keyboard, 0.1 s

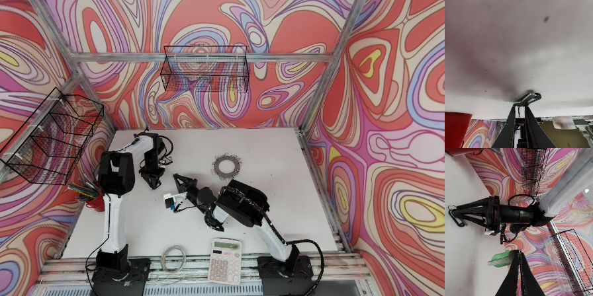R -195 735 439, -74 -13 66, 25 -97 8, 2. L -333 852 466, -9 90 -42, 97 -1 -23, 14. Camera 873, 0 77 63, 100 0 0

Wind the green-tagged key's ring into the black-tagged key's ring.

R> d1 w1 x2
